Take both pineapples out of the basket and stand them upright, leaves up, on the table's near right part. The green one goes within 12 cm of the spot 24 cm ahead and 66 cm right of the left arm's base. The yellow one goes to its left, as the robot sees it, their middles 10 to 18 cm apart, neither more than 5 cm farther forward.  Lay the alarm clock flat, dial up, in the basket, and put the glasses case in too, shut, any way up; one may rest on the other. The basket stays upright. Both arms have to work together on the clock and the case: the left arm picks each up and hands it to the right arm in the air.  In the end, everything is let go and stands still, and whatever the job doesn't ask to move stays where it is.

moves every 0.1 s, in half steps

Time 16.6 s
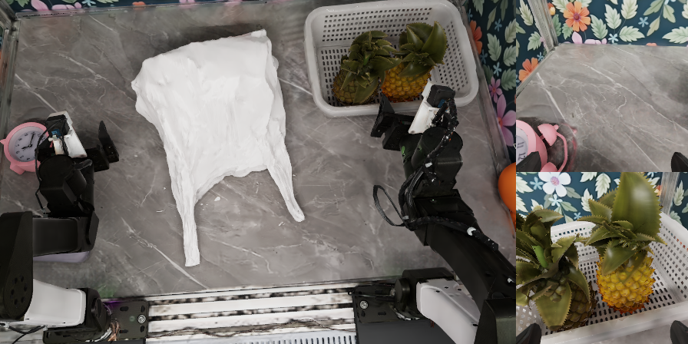C572 R571682344506530595599511490095 L405699340477529593597505523095

R502492502494496492500
R506484504489492481500
R510470509486486471500
R511452513486482465500
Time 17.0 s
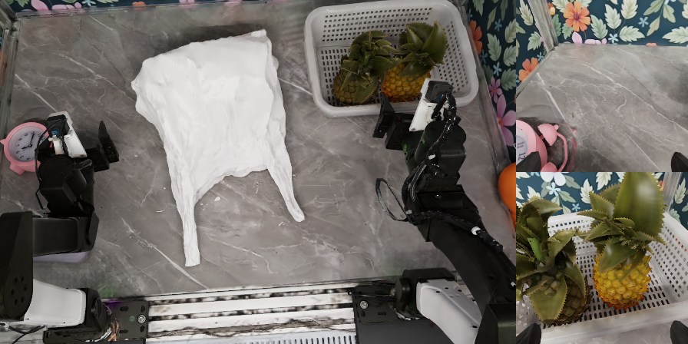C572 R572681345506535593600503493095 L405699340477529593597505523095

R511450513482478461500
R510460509476476457500
R510468507472474454500
R510472505470474454500
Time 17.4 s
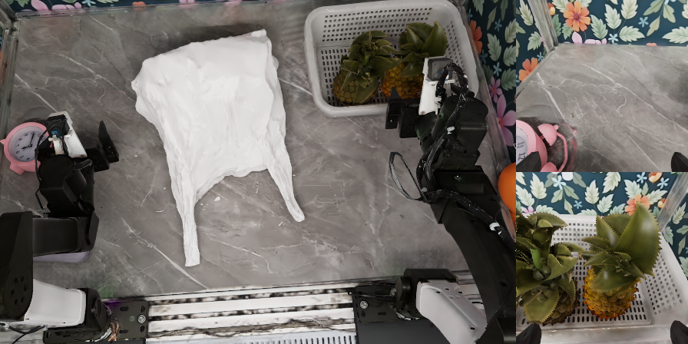C572 R574673348504542591599484503095 L405699340477529593597505523095

R512478505468474454491
R514482505468474456491
R514484505468476456489
R514482503468476456493
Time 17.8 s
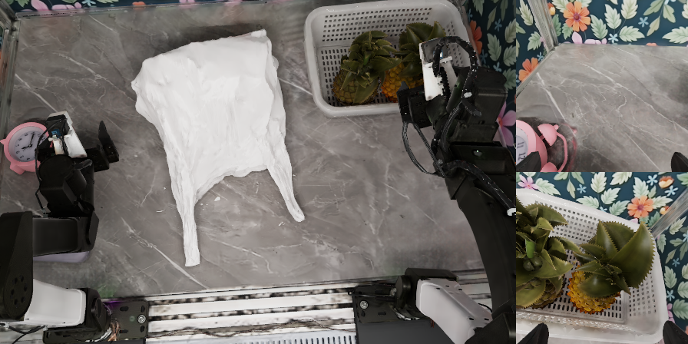C572 R576668349504551586593467515084 L405699340477529593597505523095

R510490501476480467500
R508498494483488479500
R506508492489494489500
R504504494494496494500
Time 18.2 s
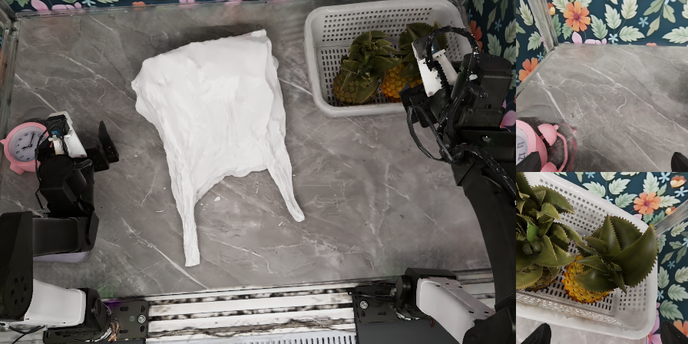C572 R576667349504559581587458526081 L405699340477529593597505523095

R504496500
R504492502
R504492502
R502490504
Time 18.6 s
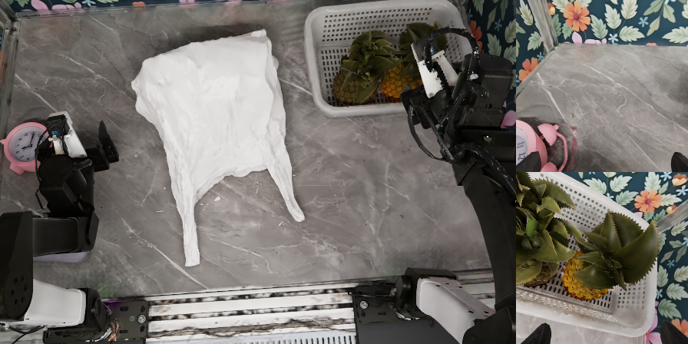C572 R577668349505560580586456527081 L405699340477529593597505523095

R500492504
R500496502
hold
hold
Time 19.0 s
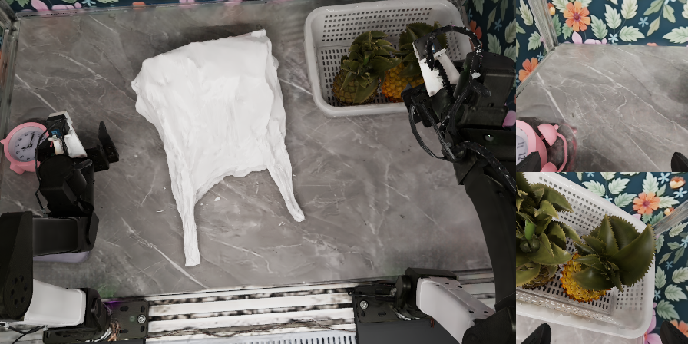C572 R577667349505559580586456527081 L405699340477529593597505523095

hold
hold
R501518526
R503534550
R506546572
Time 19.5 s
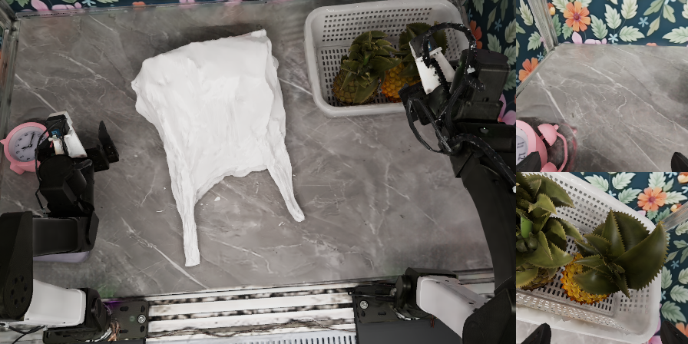C572 R577672353504562578586458529081 L405699340477529593597505523095

R506538576
R506516572512502501500
R504502566516502499500
R505494558516502499500
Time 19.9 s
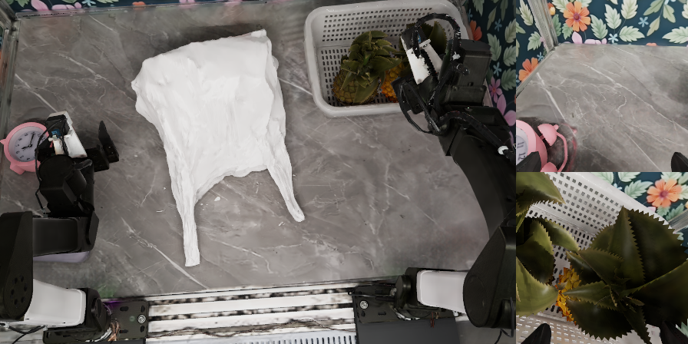C572 R578680361504564577586458530081 L405699340477529593597505523095

R505496550512502499500
R504498542510502499500
R504496534510502499500
R504496528508502498500
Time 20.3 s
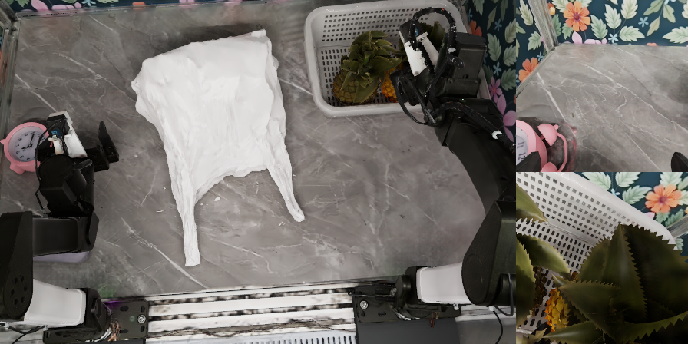C572 R578683367504562578586458529081 L405699340477529593597505523095

R503496524508502500500
R503496526508502498500
R503498524508502498500
R503498524506502500500
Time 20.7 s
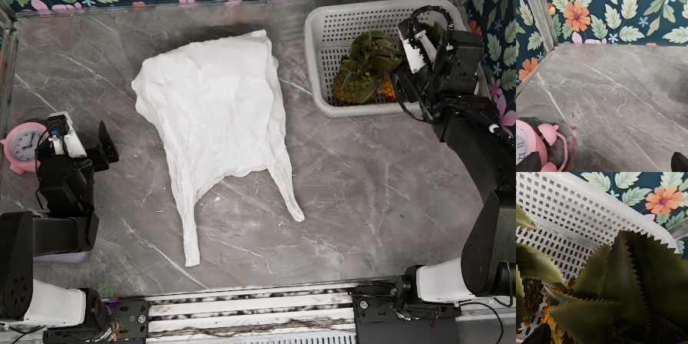C572 R578684369504562579586458529081 L405699340477529593597505523095

R503494520506502500500
R503490516506502498500
R501490510506502498460
R502492508506502500460
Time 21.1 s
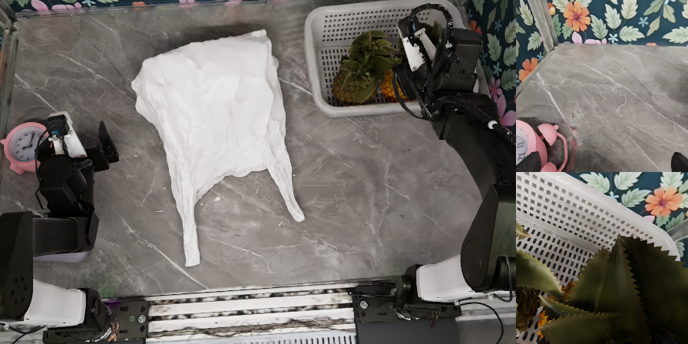C572 R578684371504561579586457529052 L405699340477529593597505523095

R502492508506502500460
R502492508504502500460
R502494506504502500468
R500498504502502500474
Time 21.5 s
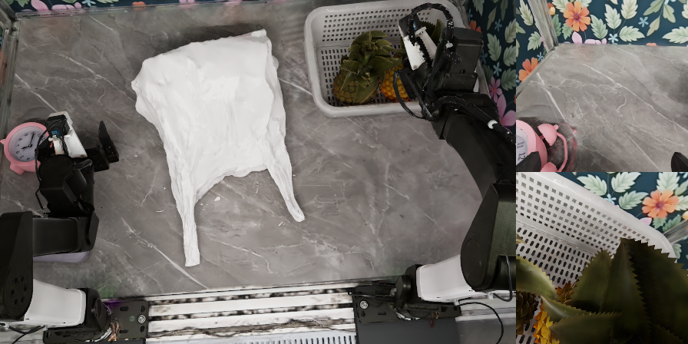C572 R579683371505560580586457528026 L405699340477529593597505523095

R500498502502502500475
R500498502502502500475
hold
hold
hold
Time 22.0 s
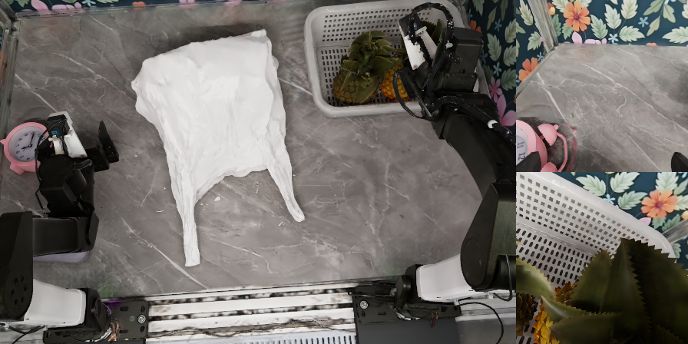C572 R579683371505560580586457527026 L405699340477529593597505523095

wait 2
R500476496500496500490
R500452492
R499412484500492500490
R497374474502488500490
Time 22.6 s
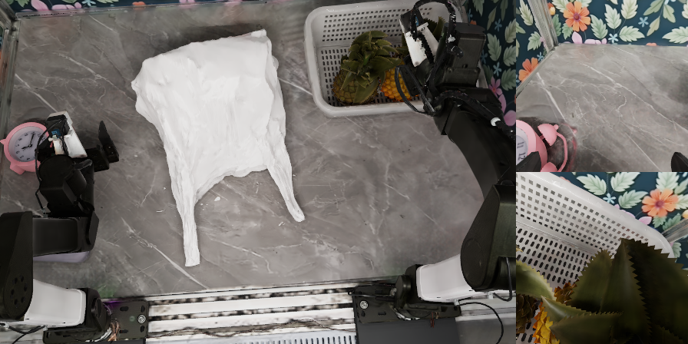C572 R579680371504562579586458528026 L405699340477529593597505523095

R496340458504486498490
R495328446504484498490
R480360423500484498490
R467400404496482500490
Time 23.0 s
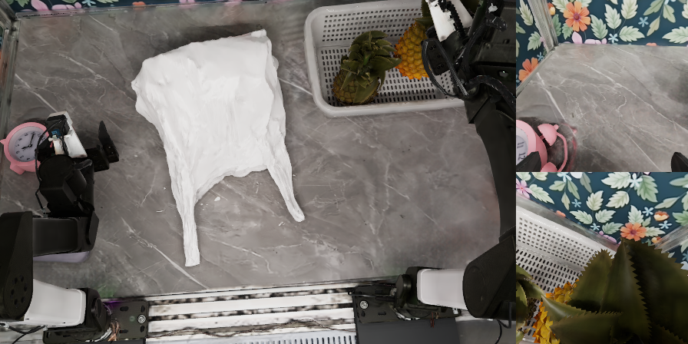C572 R578654367501556583585456529026 L405699340477529593597505523095

R456458389490484499490
R448486391488484499490
R444502395492486500490
R456512422492488500490
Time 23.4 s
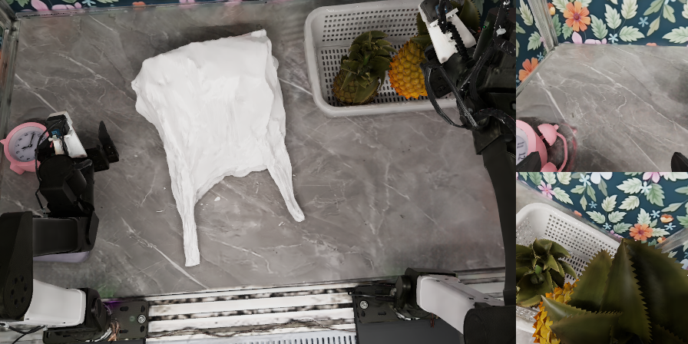C572 R572649353496557582583456535026 L405699340477529593597505523095

R462514424492492498490
R464510422494494498490
R455512409496494500490
R466506420
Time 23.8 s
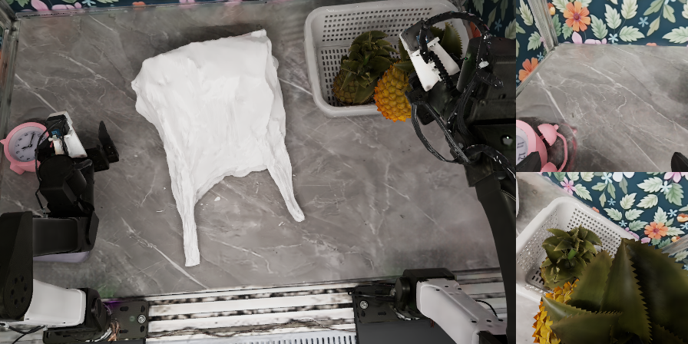C572 R566651344493559580581457539026 L405699340477529593597505523095

R472512422498496500490
R474524425
R469540414496496498490
R473552414496496498490
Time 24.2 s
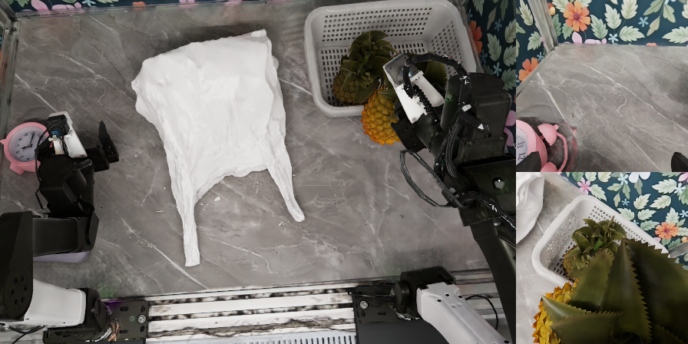C572 R559653333489559580580457542026 L405699340477529593597505523095

R484558421498498498490
R490566429498500498490
R497548452
R498550462500502500490
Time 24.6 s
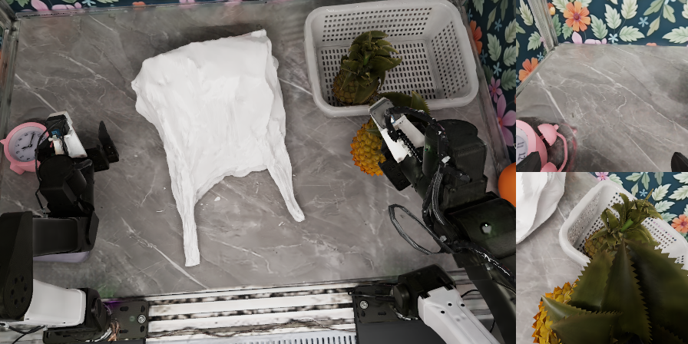C572 R555664321487560579578457546026 L405699340477529593597505523095

R500556466502502500490
R496570462502498500490
R498554470
R499538482
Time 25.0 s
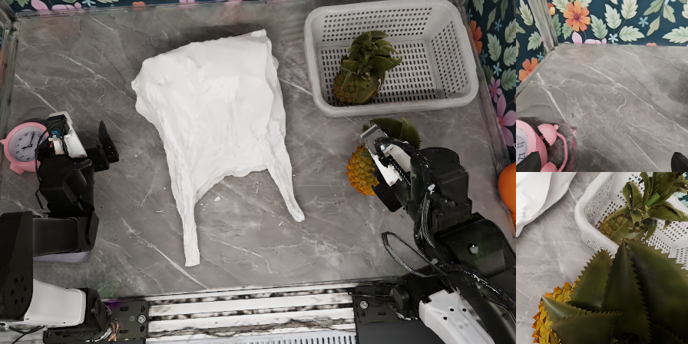C572 R555675315486562577577458548026 L405699340477529593597505523095

R498528492508502500490
R498528494508502500490
R500526496506502500490
R502520498506502500490
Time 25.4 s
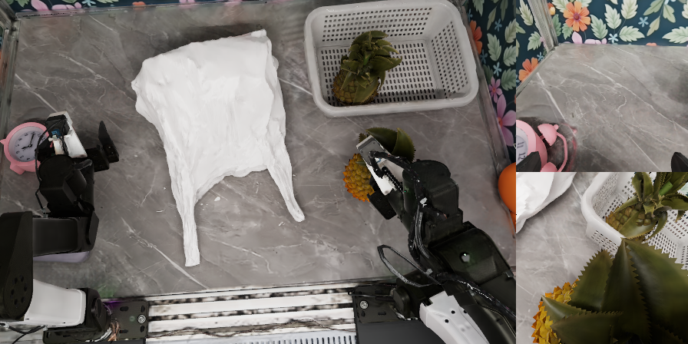C572 R554681313486561578577457547026 L405699340477529593597505523095

R502514498508502500490
R500510498508500500490
R500510498508500500490
R500510498506500500490
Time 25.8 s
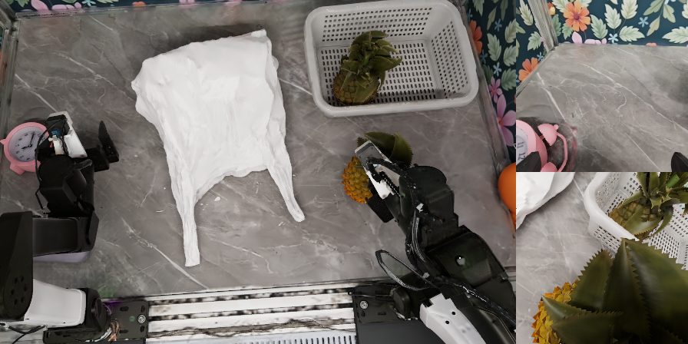C572 R554684313486560578577457547026 L405699340477529593597505523095

R500510498506500500490
R500506498
R500500500506502500490
R502496502506502500490
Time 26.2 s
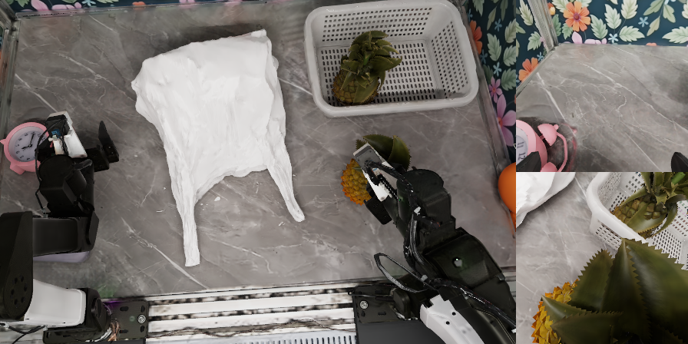C572 R554685313486560579577457547026 L405699340477529593597505523095

R502496500
R504498500
R504498500
hold
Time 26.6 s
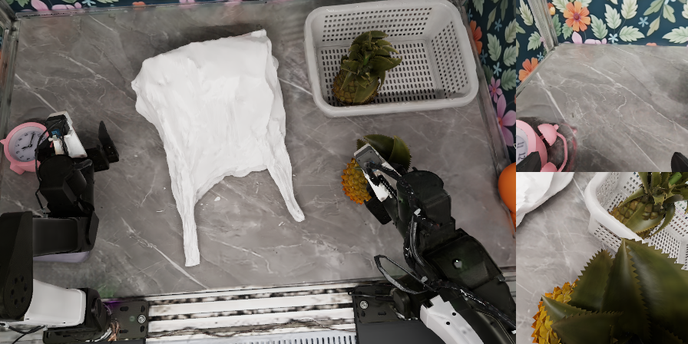C572 R554685313486559579577456546026 L405699340477529593597505523095

hold
hold
hold
hold
hold
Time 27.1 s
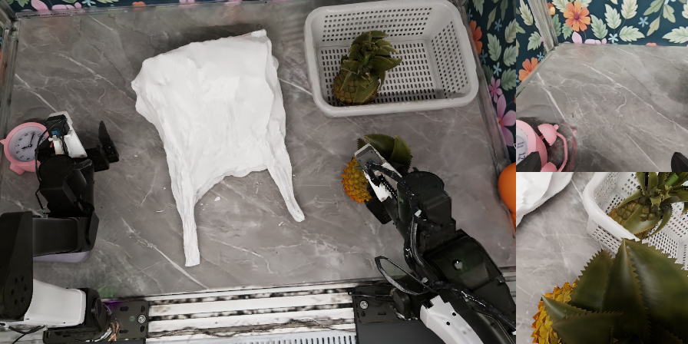C572 R554685313486558580577456545026 L405699340477529593597505523095

R500500500500500500535
R500500500500500500535
R500500500500500500529
R500508496
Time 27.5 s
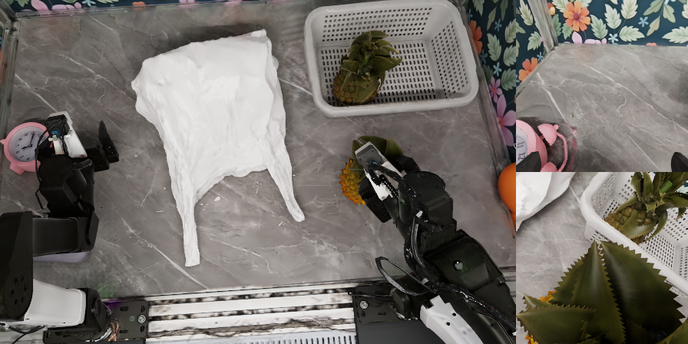C572 R554684313486556581578455544059 L405699340477529593597505523095

R500510494
R502510494
R502510496
R505482490494500500536
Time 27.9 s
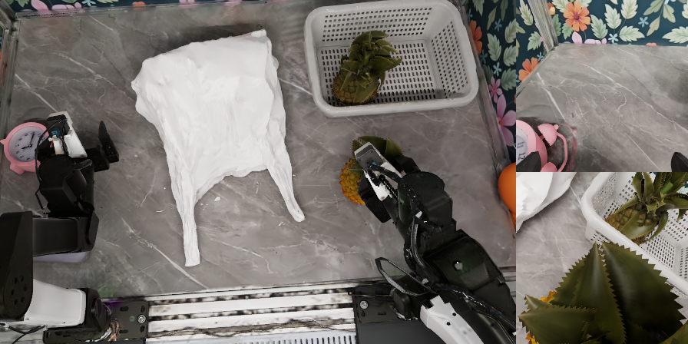C572 R554684313486557581578455545067 L405699340477529593597505523095

R505454484494500500535
R505416480496500500519
R503392480
R504408508494506508500
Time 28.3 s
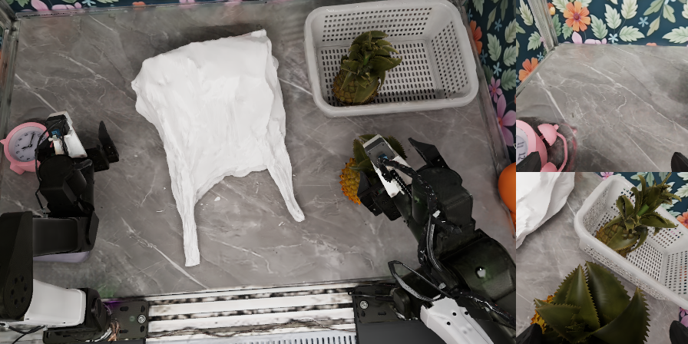C572 R554669312485554583578456544094 L405699340477529593597505523095

R506434538487512513500
R505468564483516521500
R500480576485516527500
R492478574492512530500
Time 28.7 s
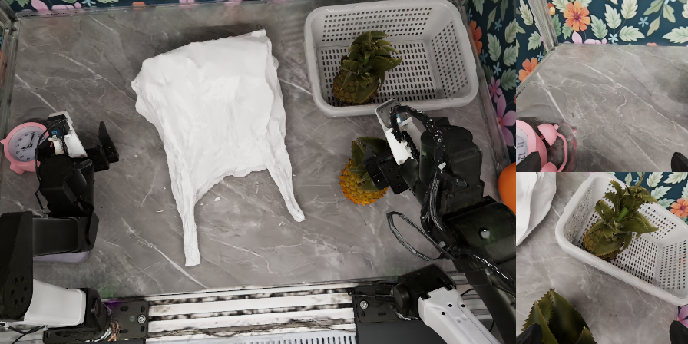C572 R556665321490561578585465538094 L405699340477529593597505523095

R488474581502512532492
R487476589506512532492
R489484592506514532495
R490478576508510528500
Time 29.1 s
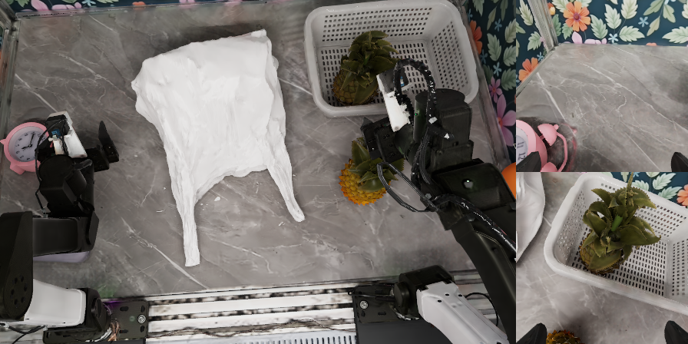C572 R556668333490564576592476532087 L405699340477529593597505523095

R490472568511508527493
R493472562511508523493
R493476558509508521500
R493480552507506518500
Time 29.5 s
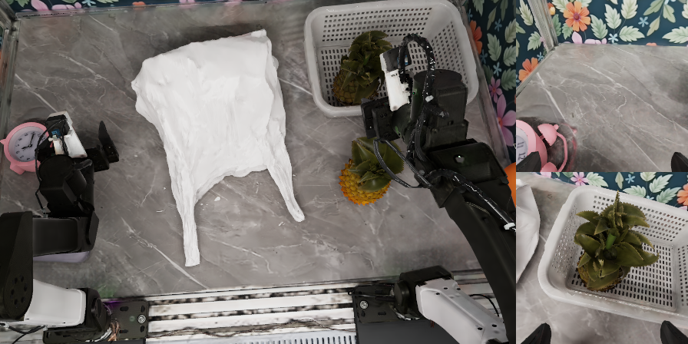C572 R555668341489562577595484526081 L405699340477529593597505523095

R496480544507504516500
R498478538507504514500
R496480534507502512500
R496480532505502510500
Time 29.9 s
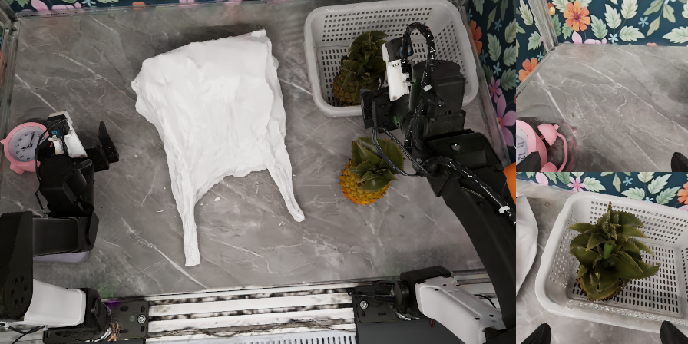C572 R555669345489562578596488524081 L405699340477529593597505523095

R496482532505502510500
R498482532505502510500
R499482526505502510500
R499482520506500508500
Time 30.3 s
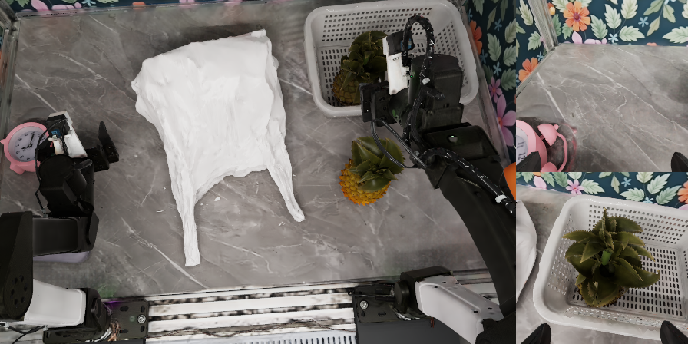C572 R555669348488562578597491522081 L405699340477529593597505523095

R497480516506500506500
R497480514506498504500
R497480514506498504500
R497482514506498504500
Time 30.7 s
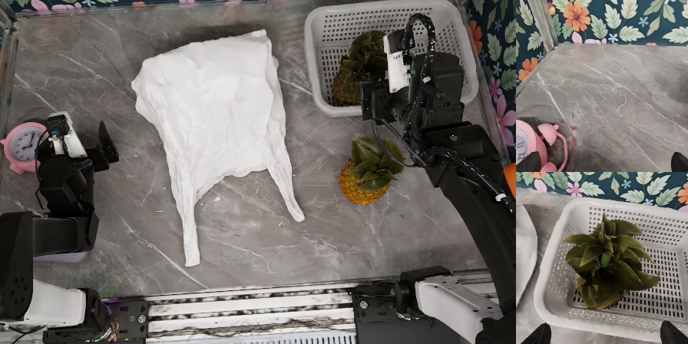C572 R555668349488561579597492522081 L405699340477529593597505523095

R497484512
R498490506
R498496502
hold
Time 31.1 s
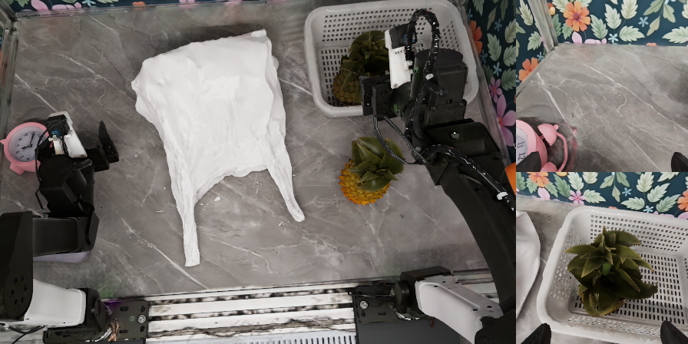C572 R555666350486559580597493522081 L405699340477529593597505523095

hold
hold
R499518524
R493536548
R490552566
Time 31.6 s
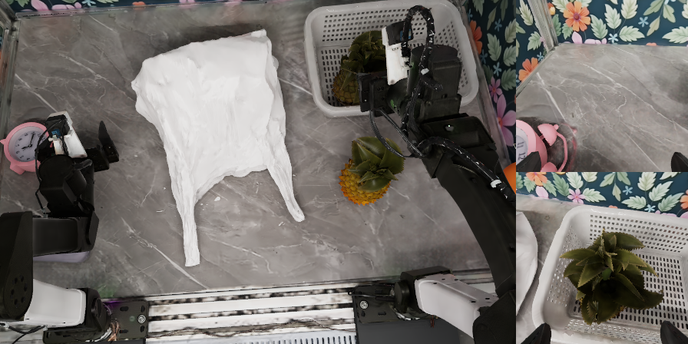C572 R554671354486560579597493522081 L405699340477529593597505523095

R488550569
R491532562
R491516556508500500500
R493506548508502500500
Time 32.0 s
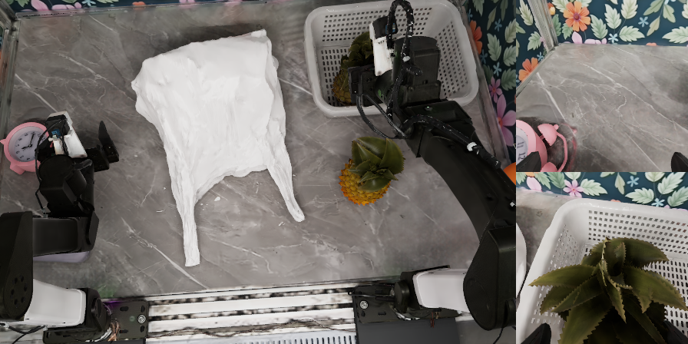C572 R553679363486562578597493522081 L405699340477529593597505523095

R494506542508502500500
R496508532
R497510524
R497508520
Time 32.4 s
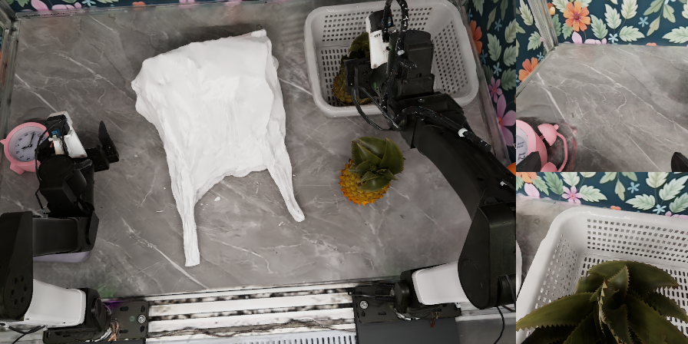C572 R552681368486560579597494522081 L405699340477529593597505523095

R497506518
R499508516
R497510516
R497512516
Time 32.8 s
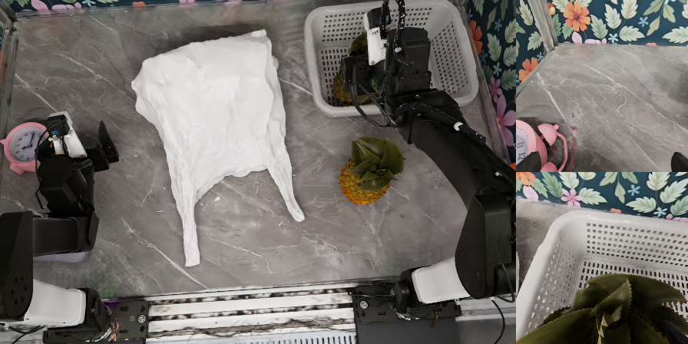C572 R552682371486559579597494522081 L405699340477529593597505523095

R499508512
R500506506
R500502502500500498460
R500502500500500498460
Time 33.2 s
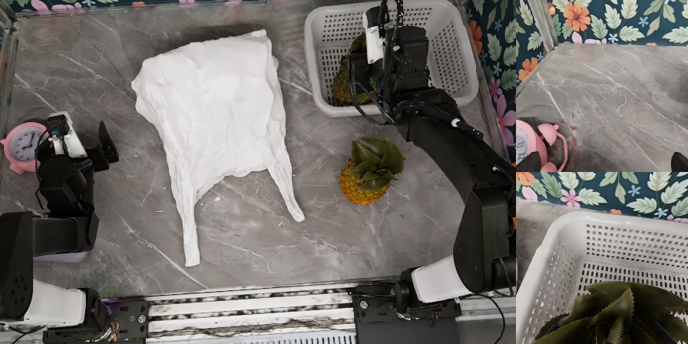C572 R551682372486559579597494522052 L405699340477529593597505523095

R500502500500500498460
R502504500498500498460
R502504500498500498467
R500504500498500498470
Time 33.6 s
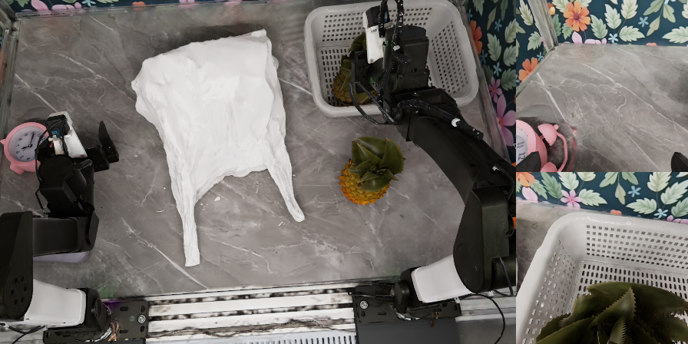C572 R551682372486559579597494522030 L405699340477529593597505523095

R500504500498500498471
R500504498498500498471
R500504498
R500504498
R500504498
R500504498
R500504498
R500504498
R500504498
R500502498
R502504498
R502502498
R502502498
R500504498
R502502498
R502480498500504500490
R502458496500506500490
R502428496500510500490
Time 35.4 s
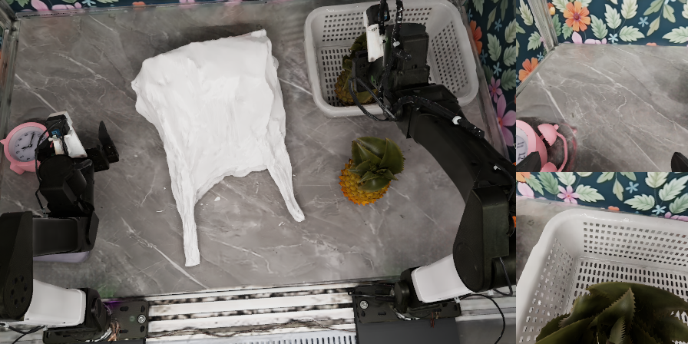C572 R552682372488561578597493521030 L405699340477529593597505523095

R504400498504510502490
R498384500510510505490
R498370498514510507490 L492496496494504500500
R499368490512510507490 L482492491486508501500
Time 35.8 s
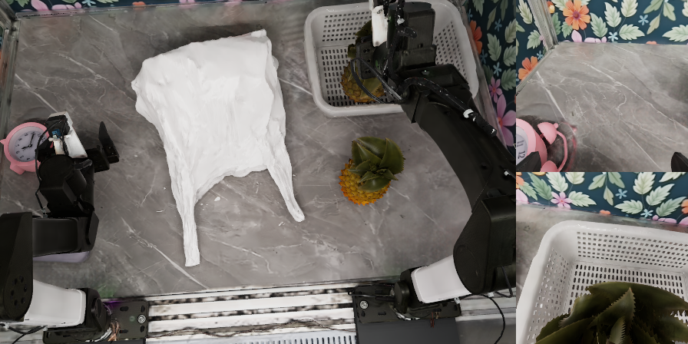C572 R553672372493564576598490517030 L405699339477531592597505523095

R501364488512510507490 L477486489482510501500
R512370471512510509490 L465482488472516502500
R523380451512512509490 L463488486462522502500
R523408451512510507490 L475500485464522502500
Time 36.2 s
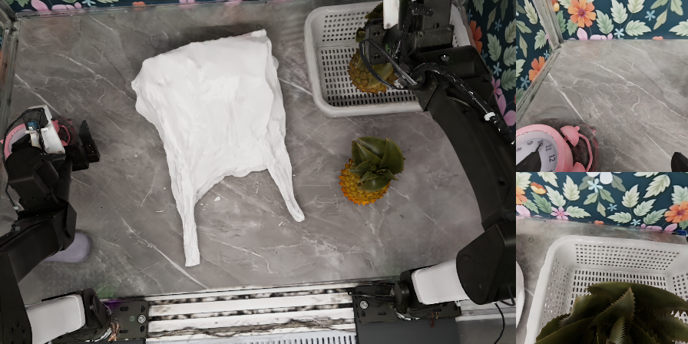C572 R554659370496564577599490514030 L398694338479536591598507520095

R531430442512510507490 L483512477460524500500
R541446436512510507490 L489526473456528500500
R552458429512512509490 L477514473458526500500
R556468421512512507490 L477504475464526500495
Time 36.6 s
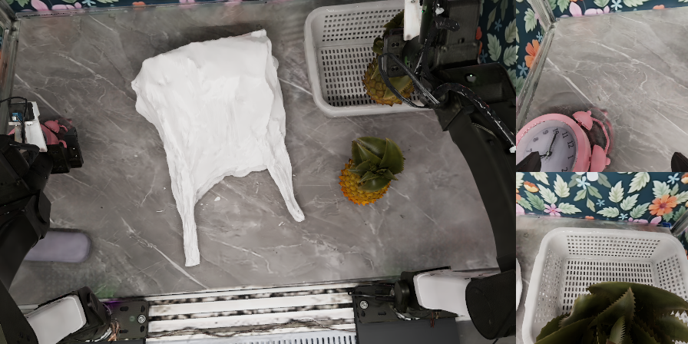C572 R561653359500563577599490508030 L392694336487554583599511509095

R552474423512510507490 L481504475466526500495
R546480422512508507490 L481508473464526500500
R533480446512504509490 L489508477472522499500
R531480446512502507490 L487516477470520498494
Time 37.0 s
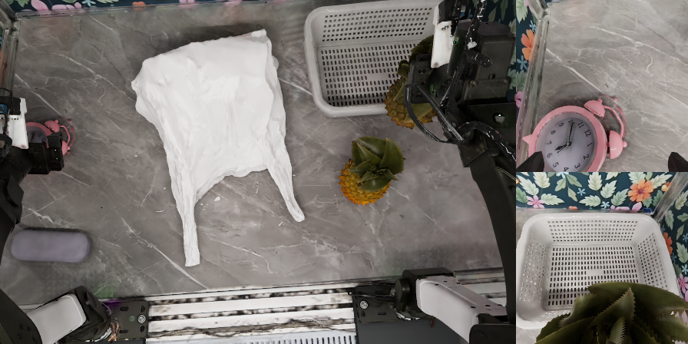C572 R570653347505563578599490501030 L387693333493564576599513499090

R531482444512500507490 L485522473468522496494
R538486430510502507490 L475518473466522498500
R527482443510500505490 L481510477474518499500
R525490445512500505490 L483510475474520497494
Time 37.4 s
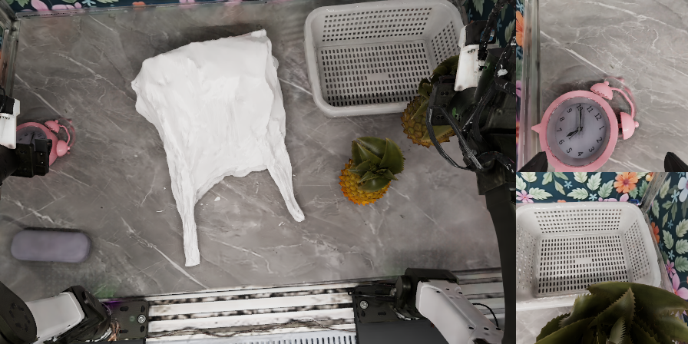C572 R577653338508563578600491497030 L382695331497574567599513490084

R525504445510498505490 L482514471470522496494
R531516440510500505490 L471514472466522496500
R527524443512500505490 L470512470466522496494
R519534453514498503490 L474514467464524496494
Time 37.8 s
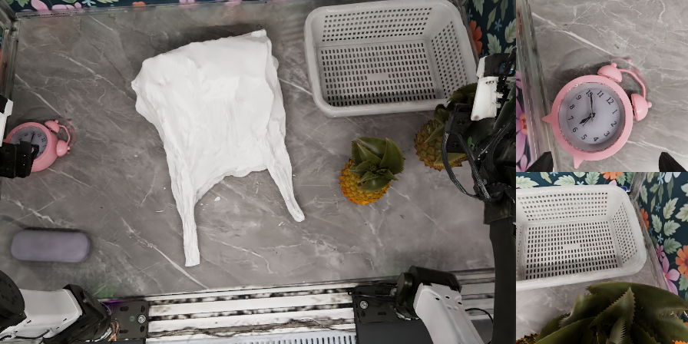C572 R584659327512564576599491492030 L376696329501583556597512480076

R514544463512498503490 L476514463464522496500
R511548477514498503490 L476516461462522496495
R509544488520498501490 L474516459462522496495
R508542496522496501490 L474516457462520496500
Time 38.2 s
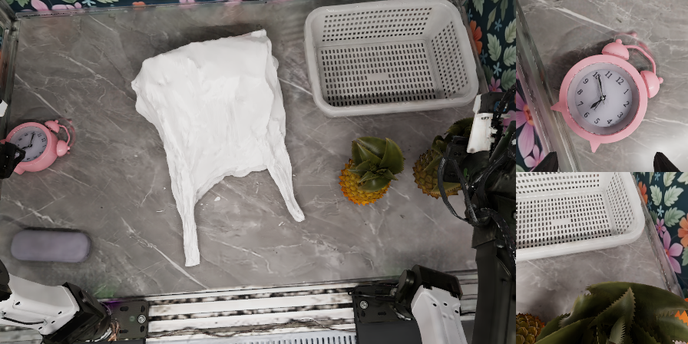C572 R588673319513567573599493489030 L370697327506590543595508469070

R504522504522496499490 L482514459468516496500
R501510512524494497490 L488512461472514497494
R499502518526494497490 L490508465474512495494
R499504516524494497490 L488506469476510495500
